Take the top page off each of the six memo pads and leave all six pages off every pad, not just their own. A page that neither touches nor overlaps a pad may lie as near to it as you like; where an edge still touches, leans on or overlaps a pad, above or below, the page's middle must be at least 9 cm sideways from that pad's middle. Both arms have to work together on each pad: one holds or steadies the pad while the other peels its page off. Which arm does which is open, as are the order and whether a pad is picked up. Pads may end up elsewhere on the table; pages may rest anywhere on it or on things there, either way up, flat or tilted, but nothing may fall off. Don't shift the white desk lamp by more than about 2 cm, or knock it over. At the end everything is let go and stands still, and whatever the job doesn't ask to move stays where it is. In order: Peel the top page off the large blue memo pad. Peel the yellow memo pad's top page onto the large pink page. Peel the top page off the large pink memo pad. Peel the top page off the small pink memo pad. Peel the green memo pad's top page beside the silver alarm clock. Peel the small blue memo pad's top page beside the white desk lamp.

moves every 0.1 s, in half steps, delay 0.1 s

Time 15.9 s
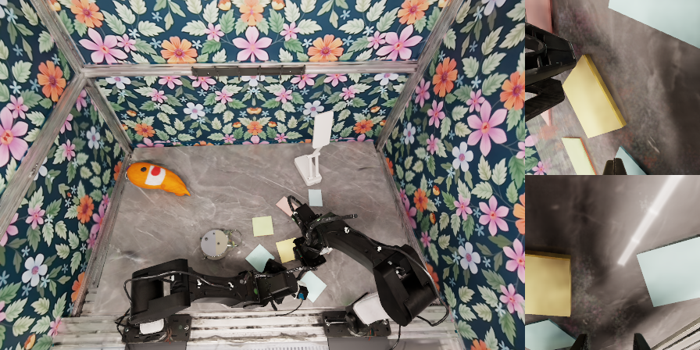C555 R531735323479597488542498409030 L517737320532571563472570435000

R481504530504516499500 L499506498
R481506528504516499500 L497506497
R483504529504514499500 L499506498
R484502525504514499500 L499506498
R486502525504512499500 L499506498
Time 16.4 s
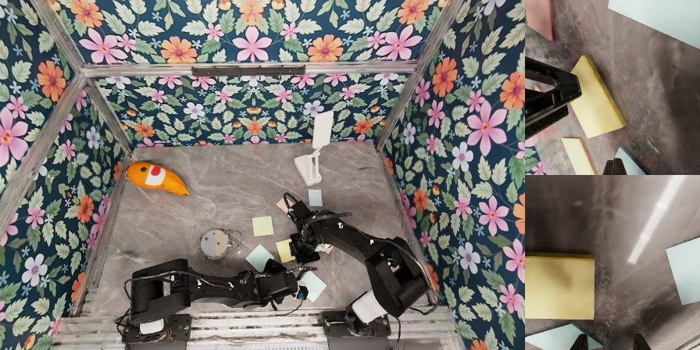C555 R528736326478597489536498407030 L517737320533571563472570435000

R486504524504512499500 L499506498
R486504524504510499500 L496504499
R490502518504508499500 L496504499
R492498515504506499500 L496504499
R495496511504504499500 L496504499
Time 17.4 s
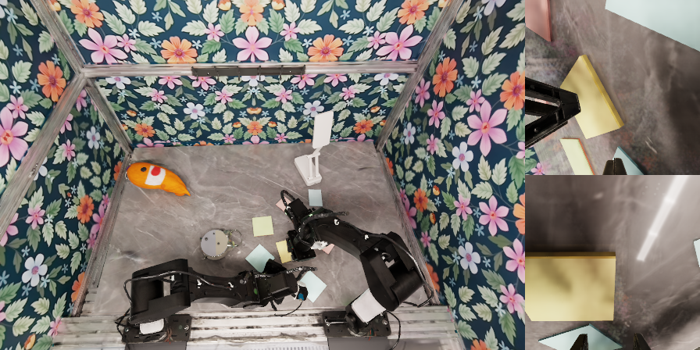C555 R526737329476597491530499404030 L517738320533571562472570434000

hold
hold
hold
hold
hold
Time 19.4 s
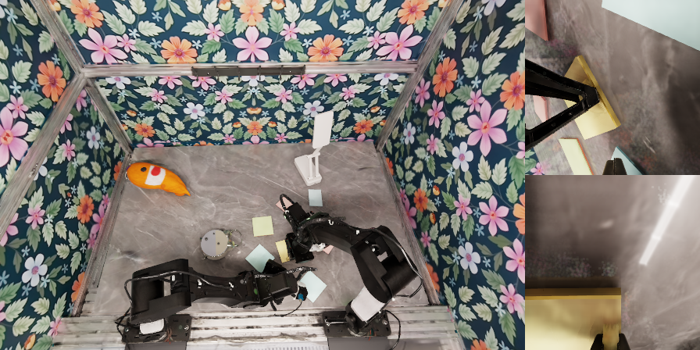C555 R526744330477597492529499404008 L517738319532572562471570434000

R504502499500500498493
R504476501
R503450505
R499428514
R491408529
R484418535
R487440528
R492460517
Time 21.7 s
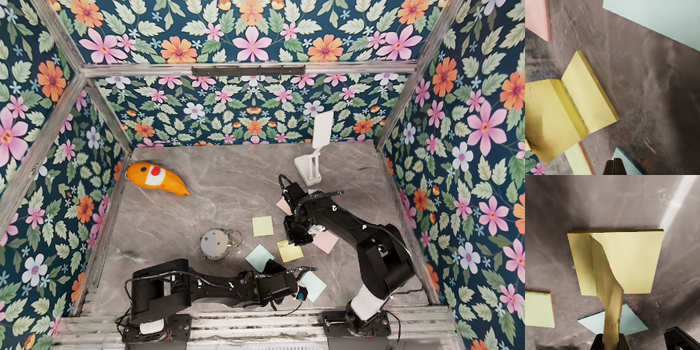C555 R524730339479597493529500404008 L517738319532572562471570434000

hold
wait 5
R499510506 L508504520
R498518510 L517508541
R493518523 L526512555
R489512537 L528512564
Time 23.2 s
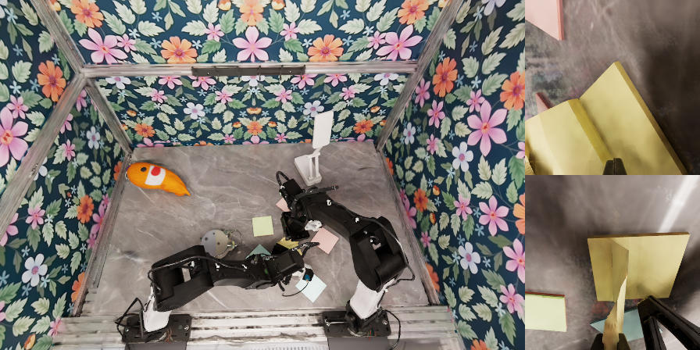C555 R522731343478597493529499404008 L523742335530572563471570434000

R503502503 L512530501499506498500
R503502503 L506528493499504496500
L502524490
L498520489
L494520490
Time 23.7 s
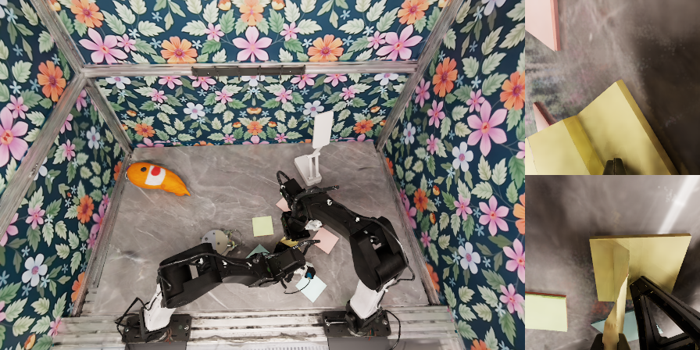C555 R522731344478597493529500404008 L525745337531571564472571435000

R500488498 L492520492
R500472498 L490520491
R500458498 L490520491
R500448498 L490520491
R503444497 L490520491495502503500
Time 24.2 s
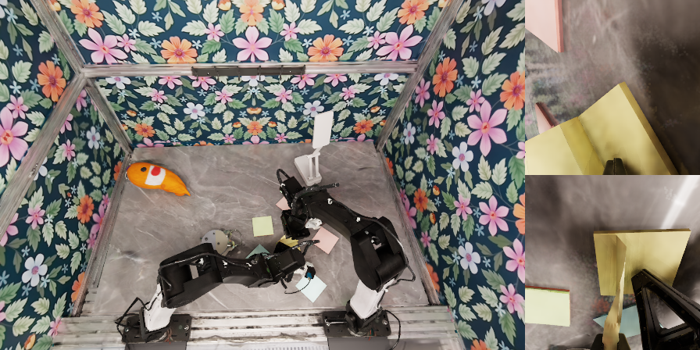C555 R522729345478597493529500404008 L525745337532569564473572436000

R504440493 L490518491495502505500
R504440493 L488518491495502505500
R504442493 L490518491494502507500
R531458482500496500493 L490518491494502507500
R555468474500490500493 L490518491494502507500
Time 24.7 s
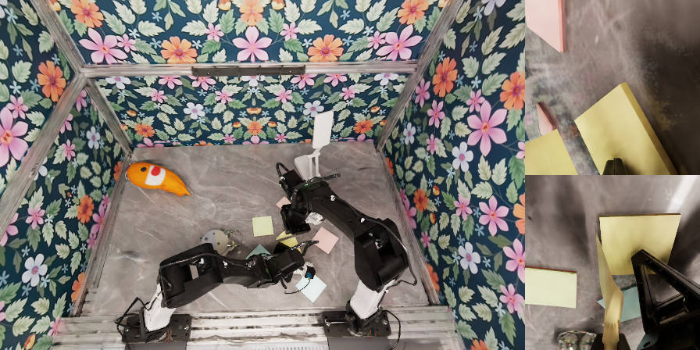C555 R522722345478597492530499405008 L526745337533568565474573437000

R577476469500486500493 L490490491494502507500
R585486460500482500493 L491462494494502507500
R582490457500478500493 L490438490495502505500
R578492456500476500493 L490420483495502505500
R575492458500476500493 L497410487
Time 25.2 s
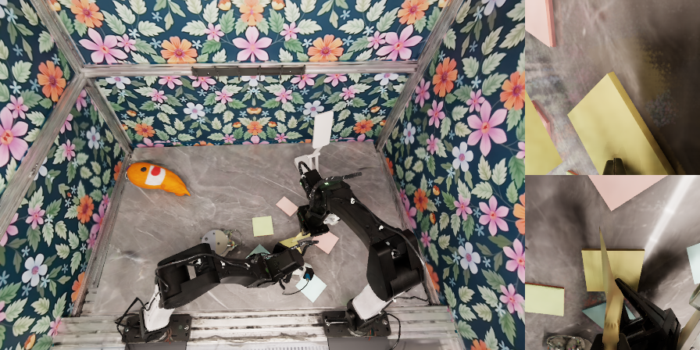C555 R536719342478597492535500406008 L523745335530573562469569434000

R577492458500476500493 L507402496504498493500
R578494456500476500493 L527408500504492482500
R578496456498474500493 L541416501503484476500
R576498456498474500493 L547424501501478469500
R575502458498474500493 L549428503501474467500
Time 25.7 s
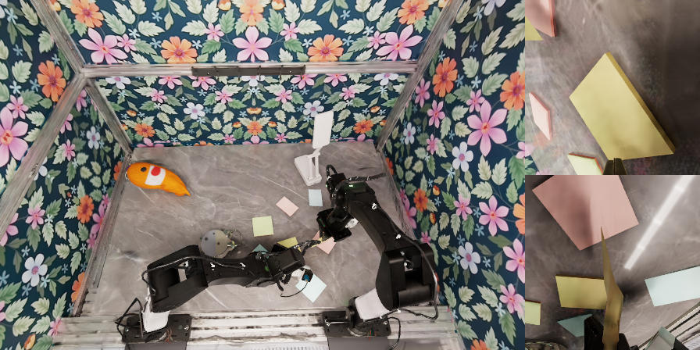C555 R552719338478597490544500410008 L522739332527576559469565431000

R576508456498474500493 L544436504501470469500
R576514456500472498493 L541444508502470472500
R569528458500472498493 L541452508502468474500
R562540463500472498493 L537460507502468476500
R551550458500476498493 L537460507502468474500
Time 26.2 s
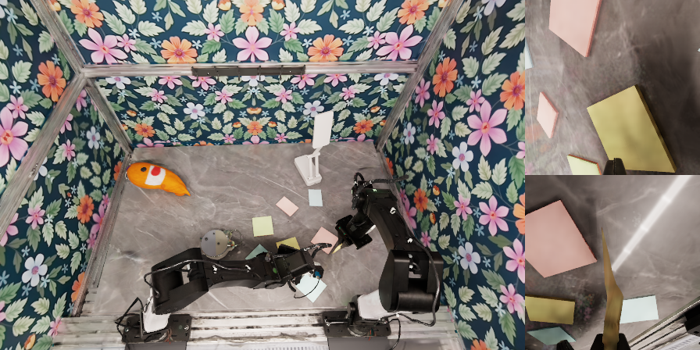C555 R567723332478597486553500415008 L528735330528575559486564425000

R543558455503482497493 L537458507502468474500
R540560450505486497493 L539458507502468472500
R539560454507490496493 L541458508502468472500
R542556458509492496493 L540460505502468472500
R542556460510492494493 L540462505502468474500
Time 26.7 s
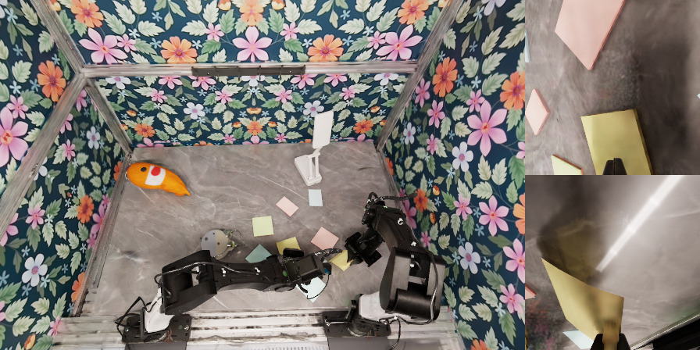C555 R575735322478596482558498418008 L533735329526576560503561421000

R537550465508492494493 L537464507502468474500
R531542470508492494493 L537468507502468472500
R522520485507492496523 L533472508504468472500
R516502491505494495523 L533474508504468472500
R509468496505494495518 L535476508504468472500
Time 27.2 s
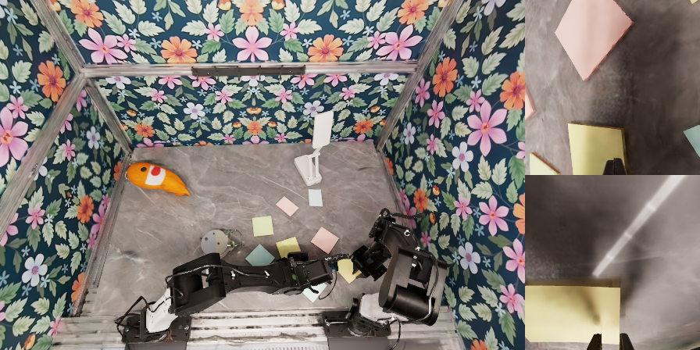C555 R581743315478596484559500419029 L538737327523576561523556421000

R505442495503496497500 L535476510504468472500
R488438516501492496500 L533476510504468472500
R472448534499488498500 L531478509504468472500
R453468545494484499500 L531480509504468472500
R446480547492486500500 L531480509505468470500
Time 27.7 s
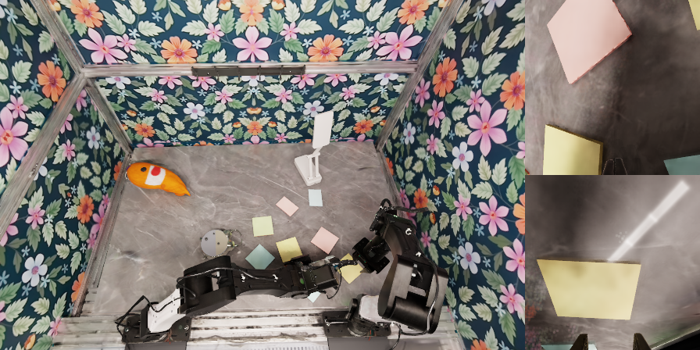C555 R580735321481597488564503423030 L541741326521576561538551423000

R449488552492490500500 L526472512508476475500
R448492556496492499500 L522464513508484481500
R463494535 L521458515512488484500
R466498531496498499500 L521456517511492486500
R470500532498498501500 L521456517513492489500
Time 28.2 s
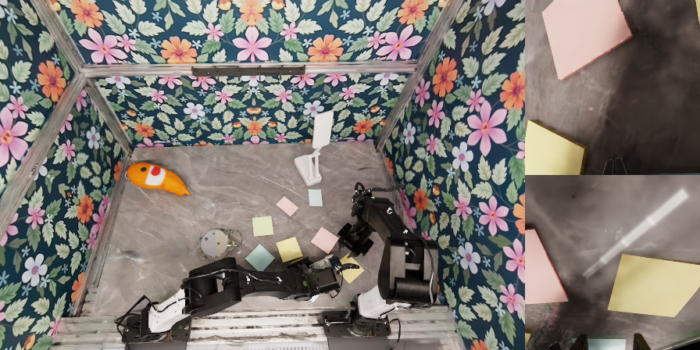C555 R571734332484597483573500431030 L542743326520576561548547426000

R468502540498496501500 L521456515513494489500
R471500526 L520462513510494490500
R477502521500498500500 L510476509508496494500
R479504518 L505486505
R479506520498498500500 L501494502
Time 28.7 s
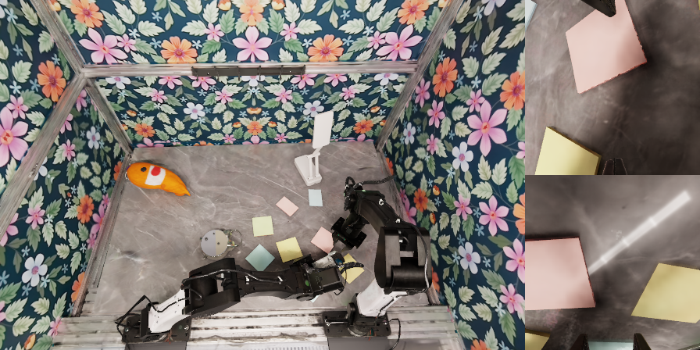C555 R567735338484597482575500434030 L544738328521572566553549430000

R481506518 L502496500
R482504516500498500500 L502496499
R482504514 L502496499
R482504516500498500500 L502496499
R482504516
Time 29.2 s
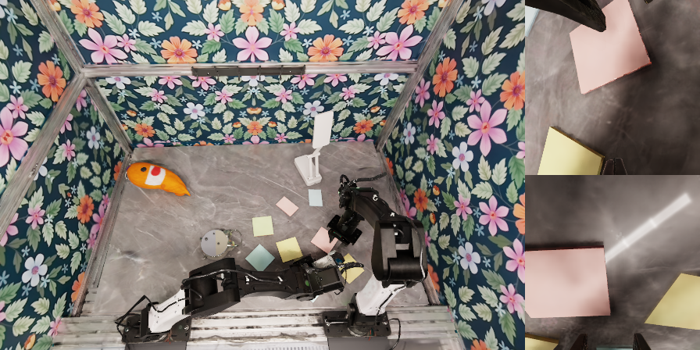C555 R565737340485597481576499436030 L544738328521572567553549431000

R487502511
R488498506
R491498502
R491496502
R492496500
R492496500
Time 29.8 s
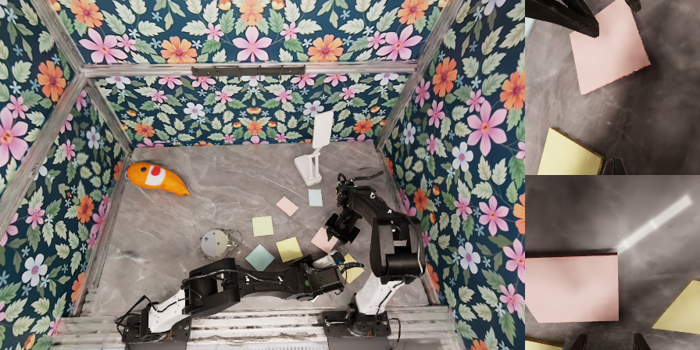C555 R564738342485597481577500436030 L545738328521572567553549431000

R492498500
R494498499
hold
hold
hold
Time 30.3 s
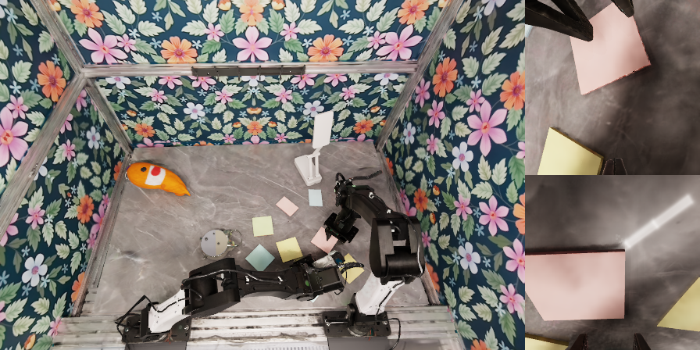C555 R563737342485597482576500436030 L545738328521572567553549431000

hold
R507522504500494500500
R514542509500490500500
R514550509500490500500
R513546507502490500500
R512528503504494499500
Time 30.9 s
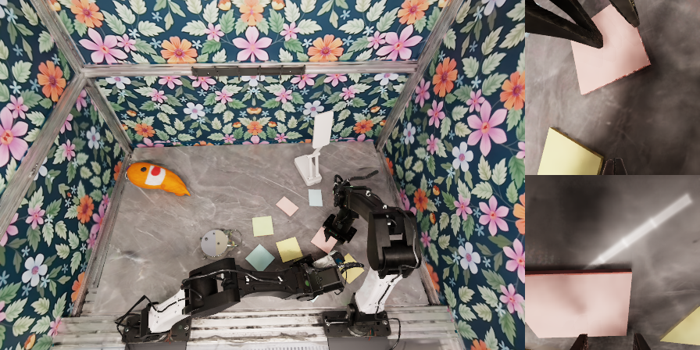C555 R563742343485597479578499438030 L545738328521572567553549431000

R510518500
R511512498
R511510496
R510510494
R510510492
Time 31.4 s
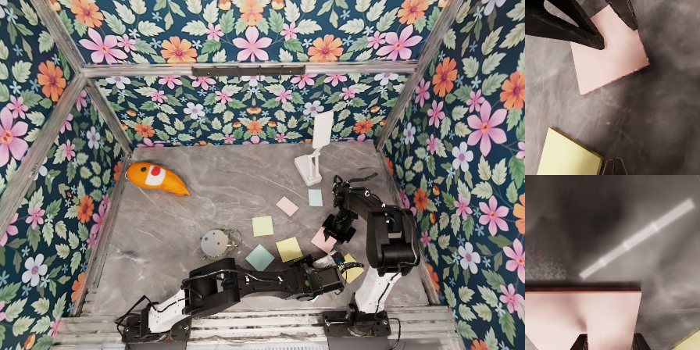C555 R563744344484597481579500439030 L545738328521572566553549431000

R510508494498498500470
R507504497500498498470
R504502501500500498488
R500502500500500500493
R500502500500500500493
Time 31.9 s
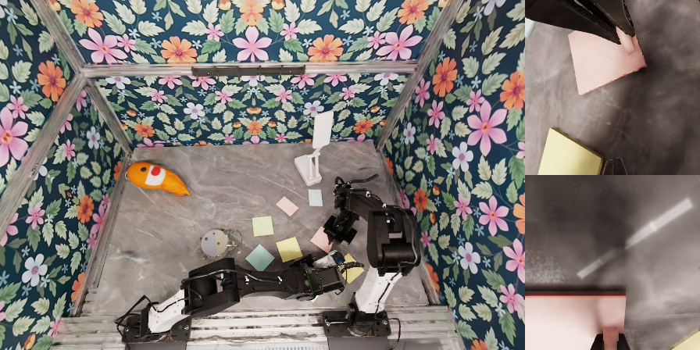C555 R564745343485597480579500439008 L545737328521572566553549431000

R500502500500500500493
R500476502
R497450503
R490426510
R479408518
R475418519
R473436510
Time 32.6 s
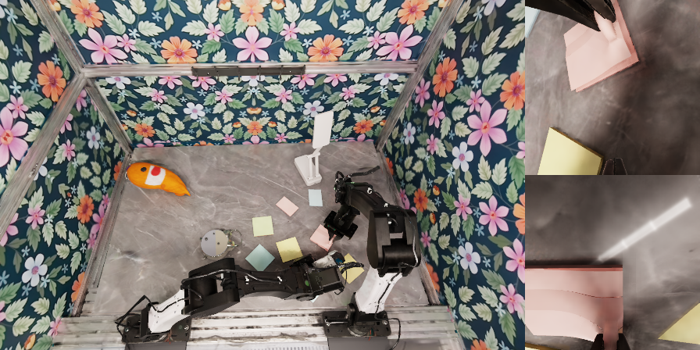C555 R563738346485597480580500440008 L545738328521572566553549431000

R475456502
R479464501
R478466505
R480468508
R480470508
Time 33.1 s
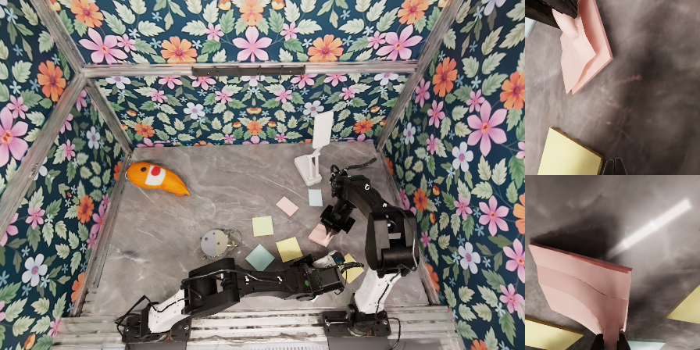C555 R560733348486597480580500440008 L545738328521572566553549431000

R480474506
R485480503
R488484499
R490486500
R490486500
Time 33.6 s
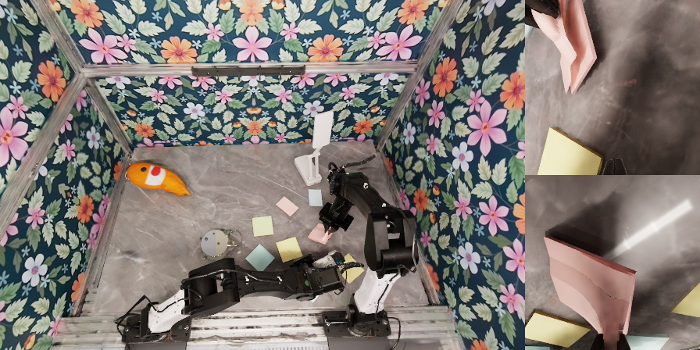C555 R559731349486597481580500440008 L545738328521572566553549431000

R490486500
R490486500
R492490500
R494494499
R497496497
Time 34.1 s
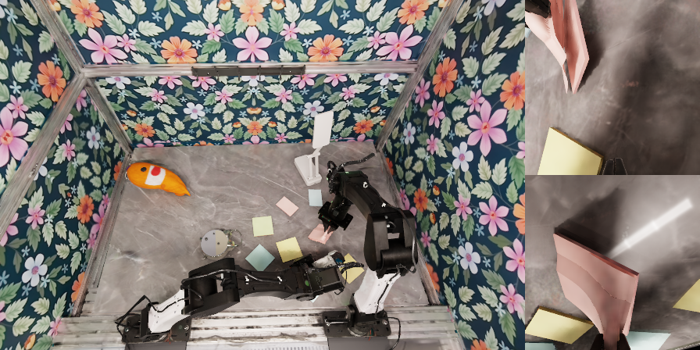C555 R558730349486597481580499439008 L545738328521572566553549431000

hold
hold
hold
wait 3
R512522493 L500502500501506506500
R524542483 L500502500504514511500
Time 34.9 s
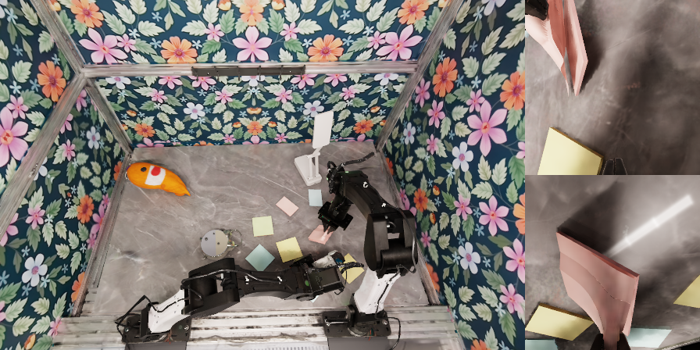C555 R557730349485597480579499439008 L545738328521572566553549430000

R535564473 L500502502504518517500
R542572471 L500500502506522520500
R536564486506498499493 L501498504508522520500
R527556498511496498493 L501498504508524520500
R517538506511496498523 L501496504508524520500
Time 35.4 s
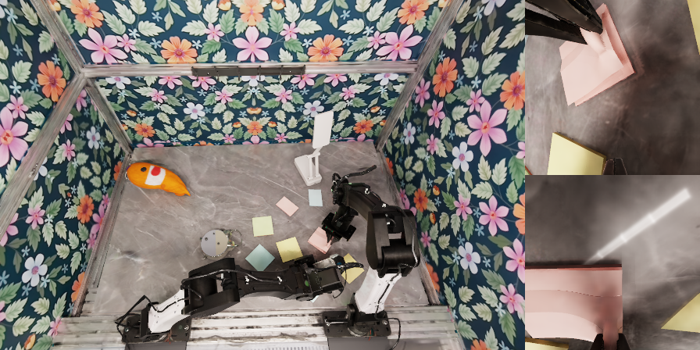C555 R562740343484596477578498438008 L544738327521572566540555427000

R513526507509496498523 L501496504507524522500
R513494505505498497518 L503494505508524520500
R515468499 L503494505508524520500
R513468495508452508500 L503494505508524520500
R515474499517408516500 L503494505508524520500
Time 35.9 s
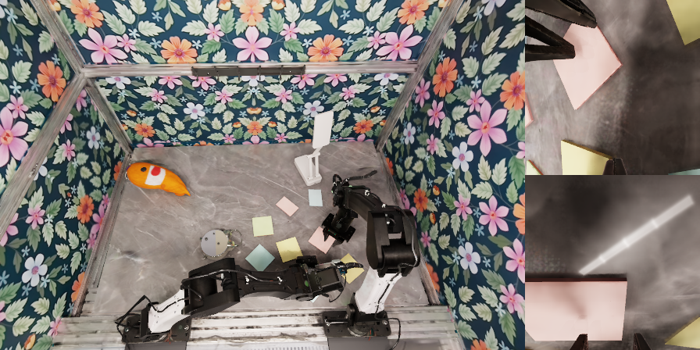C555 R562741344484596479580500440030 L544739327521572566522562425000

R513482497525370526500 L503494505508522520500
R513486499528352529500 L503494505508522520500
R512486501532342532500 L503494505508524520500
R514486503533338534500 L503494507508524520500
R498486501534366520500 L503494505508524520500
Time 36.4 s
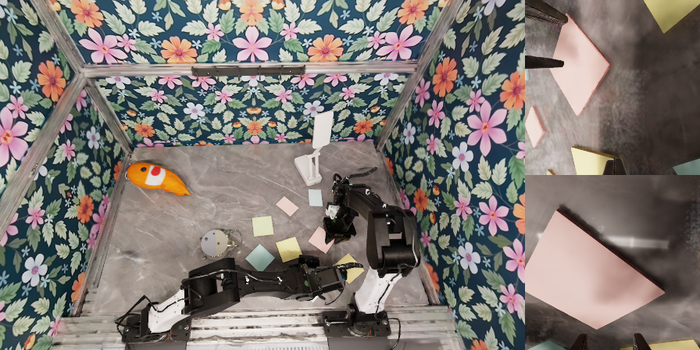C555 R562740344483596478598519511030 L544739327521572566503567426000

R484484500536398506500 L503494505508524520500
R476486498536426494500 L503494505508522518500
R472490496533444491500 L503494505507520516500
R482496500527460490500 L503494505505516513500
R495498505520476492500 L503494505504512509500
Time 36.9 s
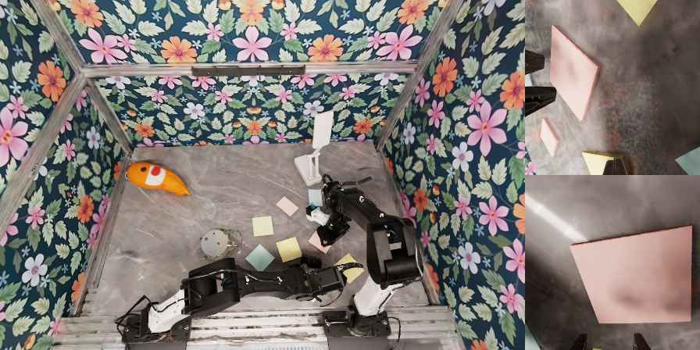C555 R556738343490599486575517564030 L544740326521572566485569429000

R498498508518480492500 L503494505503508505500
R497496505518482492500 L503494505
R493496503518480492500 L503494505
R490494500518480492500 L503494505
R491494502518480492500 L503494505
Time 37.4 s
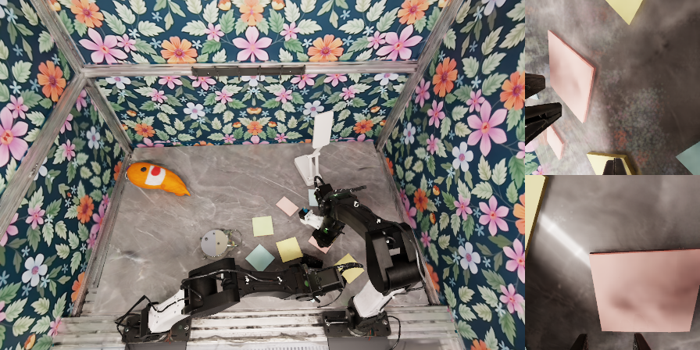C555 R553738343496600493566508575030 L544740326521572566479570431000

R497496503516486493500 L501496502
R503496505513492495500 L501498502
R507496504509496496500
R507496504509496498500
R506496501508496500500
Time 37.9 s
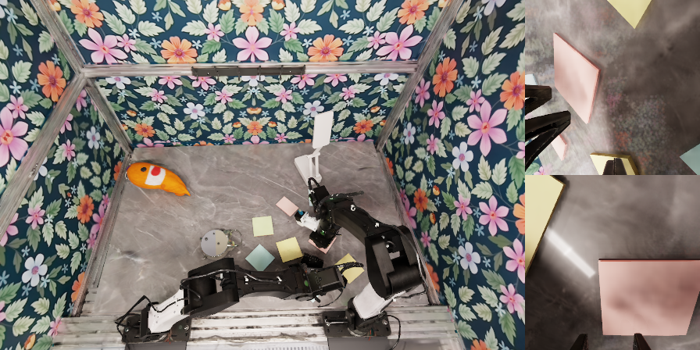C555 R552738343499600497562503578030 L544739326522571566480570432000

R506496501506496499500
R506496501506498499500
R503498503
hold
hold
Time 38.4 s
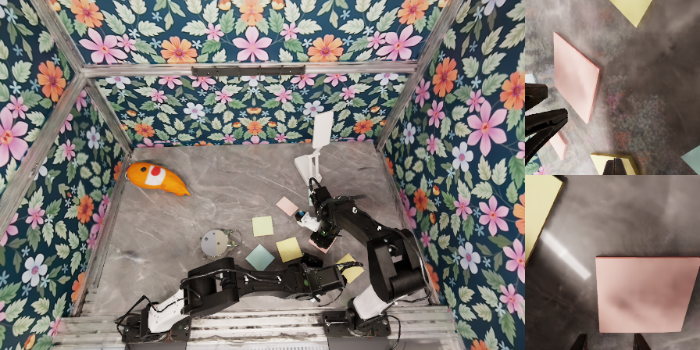C555 R553737343499600500561501579030 L544739327522571566480570431000

hold
hold
R490524500
R478546499
R480552499
R485550503
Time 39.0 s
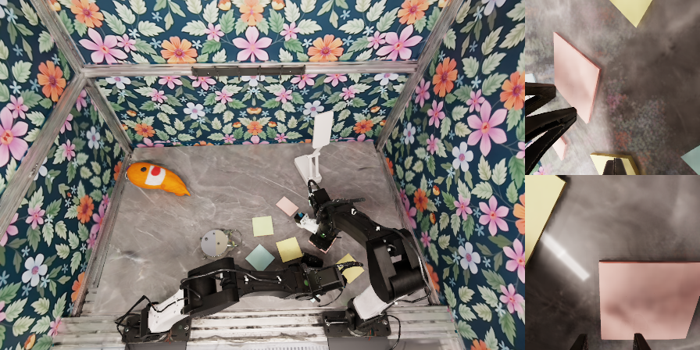C555 R552740342499600501560500580030 L544739327522571566480570431000

R493534504
R495520505
R498514501
R498514500
R499514498494504499500
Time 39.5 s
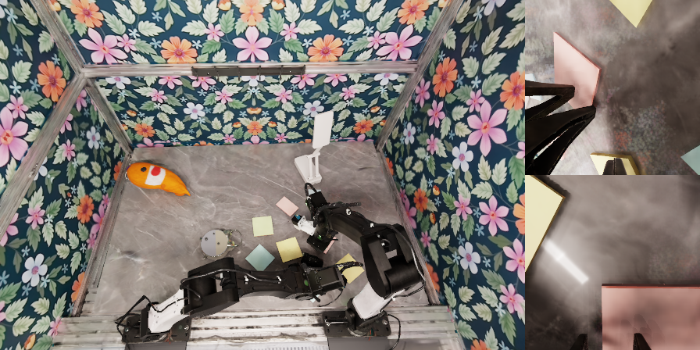C555 R550744343499600502560499580030 L544739327522571566480570431000

R499514496494504499500
R499510496494502499470
R498504500498502500470
R497504497498500501487
R500502500498500500493
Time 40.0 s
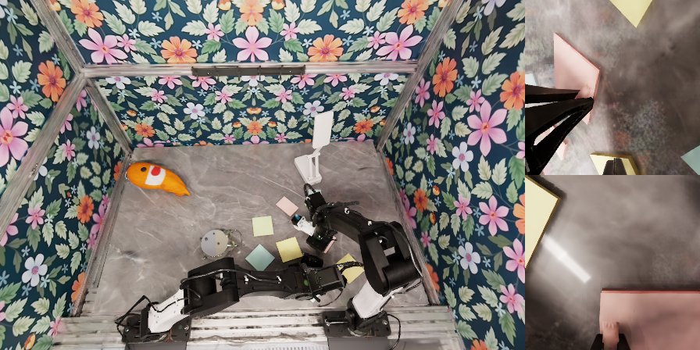C555 R550745343499600500561500579008 L544739327522571566480570431000

R500502498498500500493
R500502498500500500493
R501476502
R501450502
R501450504
R506438512 L513502513500494500500
R511436515 L526504522500490500500
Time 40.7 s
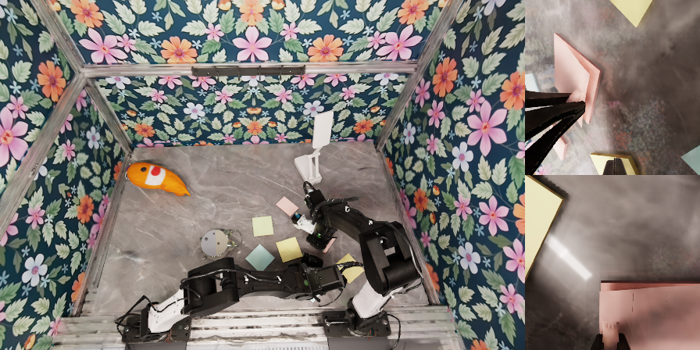C555 R550742343500600498561501579008 L544739327522571566480570431000

R514432518 L534508528500488500500
R513444515 L517520522499490504500
R515454514 L502534519500490510500
R517460514 L496536516499490512500
R518460521 L506528518500492510500
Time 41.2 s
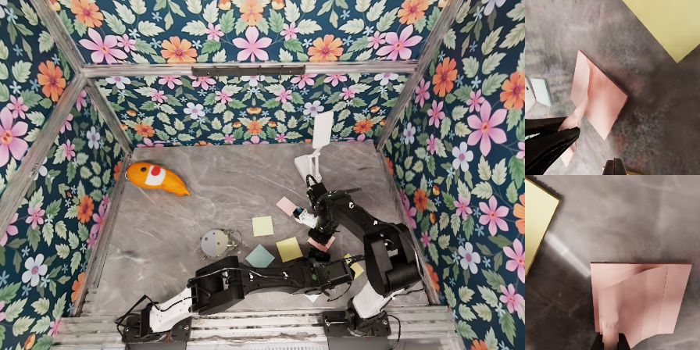C555 R552736346500600498562502579008 L551736330522571567487570430000

R515462522506498501493 L504524517502492509500
R514468518 L502524519502492509500
R515472516 L500524516502492509500
R517474516 L500526516502492509500
R515476516 L498526516504492509500
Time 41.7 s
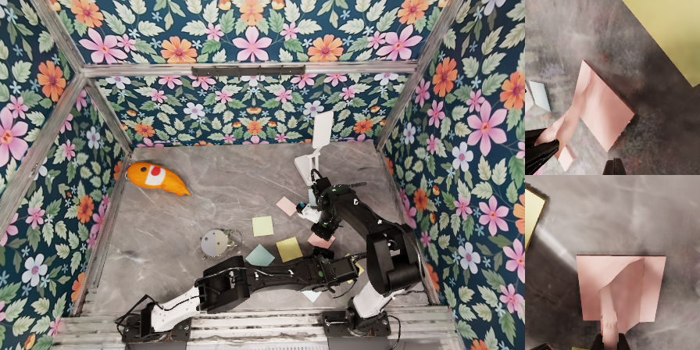C555 R554732349499600499562501578008 L554737332519572567489569429000

R510480510 L495524513504494509500
R507484506 L491524510504494509500
R507486506 L490524510504496509500
R507486506 L491522510504496509500
R507486506 L492522508502498509500
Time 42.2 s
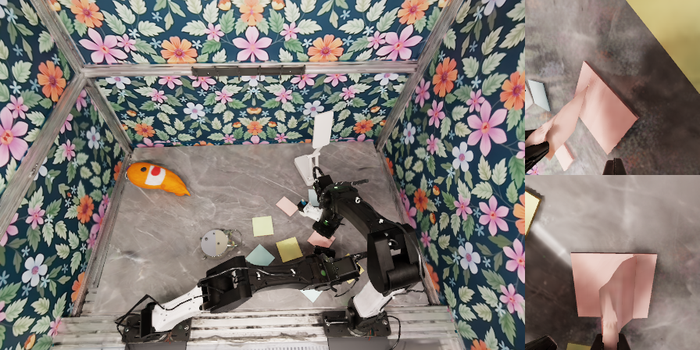C555 R554732350499600499562501579008 L554737333518572567490569429000

R505488505 L492522508502498509500
R503492503 L492520506503498507500
R501494502 L495514505
R501494502 L500504502
R501494502 L502496500
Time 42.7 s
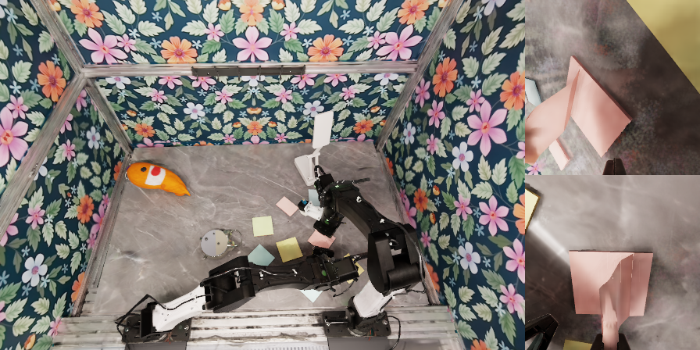C555 R555731350499600499561501579008 L553741334514572568488570429000

R500494502 L502494500
R500496502 L502496500
R500496502
R500496502
R500496502
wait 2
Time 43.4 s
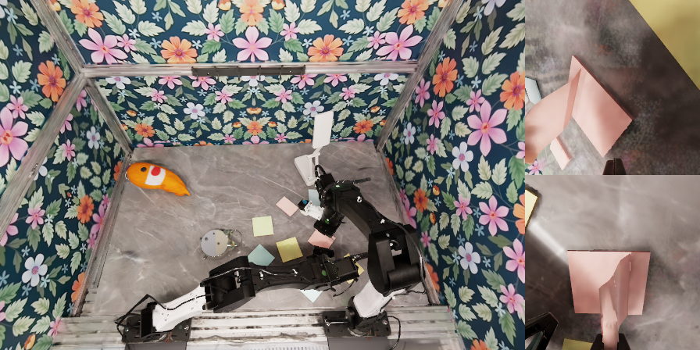C555 R555730350499600500561500579008 L553741334514571568488570429000

hold
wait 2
R501508502 L502500509498516500500
R503518505 L502502517496530501500
R511518515 L501502523494542501500
R519518523 L509484525495550497500
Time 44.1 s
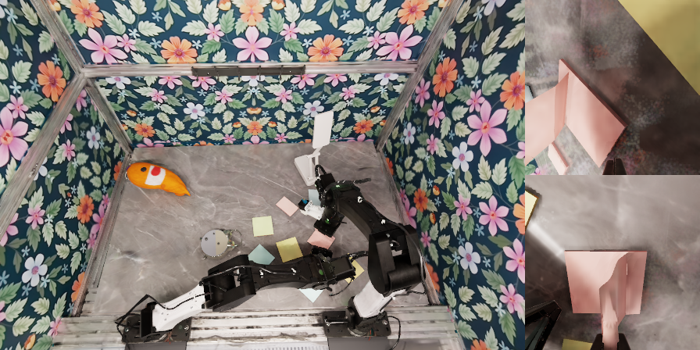C555 R555730351499600501561500579008 L551745336516573567481569430000

R517518516 L524464522496556489500
R508518510 L528468519498560489500
R500518502494496501493 L531470515501562488500
R498518500494496501493 L532472514503562486500
R498518500494496501493 L539476511503548486500
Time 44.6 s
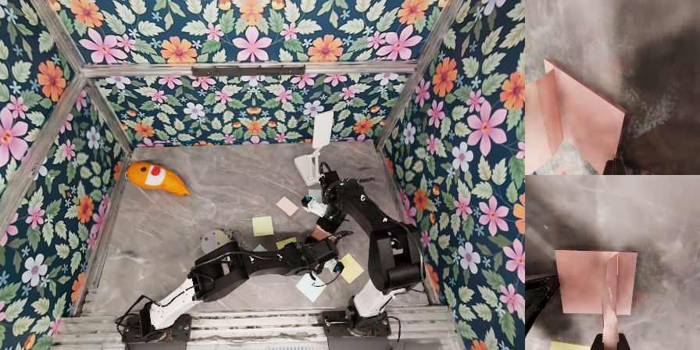C555 R558730354499600502561499579008 L550746343535575557460567437000

R499516498 L542482512503534488500
R499510498 L537492498500522490500
R498504500 L527510488500514492500
L517522481497510493500
L509532479497508495500
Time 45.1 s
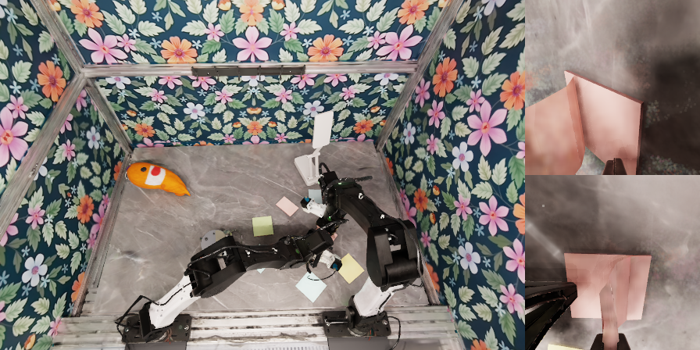C555 R558732354499600500560500580008 L553743346544571555456570444000

L503538478494508499500
L503536480494508501500
R500486500 L504530482494508501500
R500472500 L505526481496506501500
R500458500 L503526480496506501500
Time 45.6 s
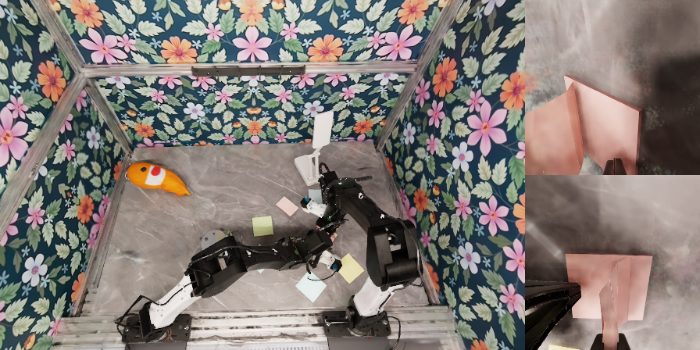C555 R558732354499600500560501580008 L553745346546570555457571444000

R501450496 L502526482496506501500
R502446490 L499526485495504503500
R503442488 L498518489495504503500
R501444488 L496518489495504503500
R501446488 L496518489495504503500
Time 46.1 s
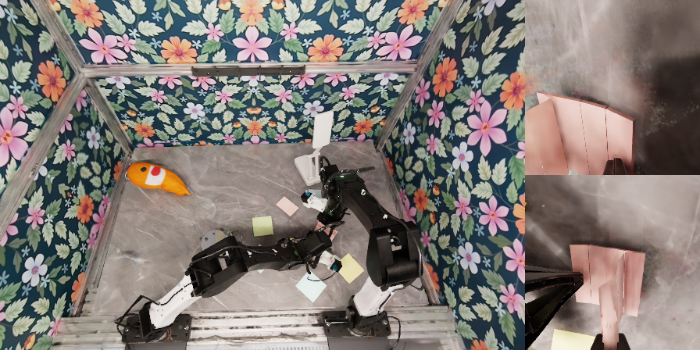C555 R557725355499600499561501580008 L554745345547570554457572445000

R523460505 L494518490495502505500
R544468524 L494518490495502505500
R560486541 L496492493495502505500
R564508543 L497462495497502505500
R553538537497494497493 L492440492497500505500
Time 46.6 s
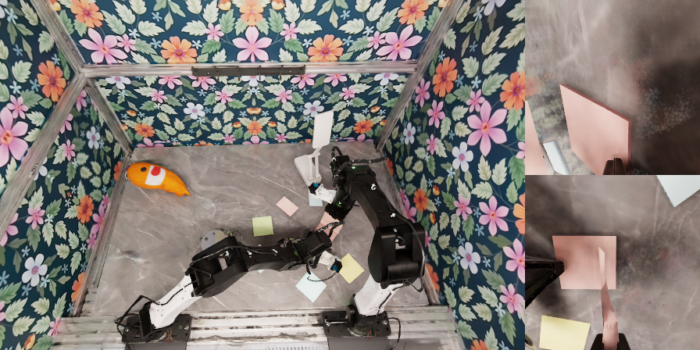C555 R564719360498600501563500578008 L554746345548570553457572445000

R547550537499494498493 L489418487
R541554544500494498493 L486408489
R540556550502494499493 L490400491
R538558556504496499493 L494394515497486485514
R538560556505496497493 L494394536489472475510
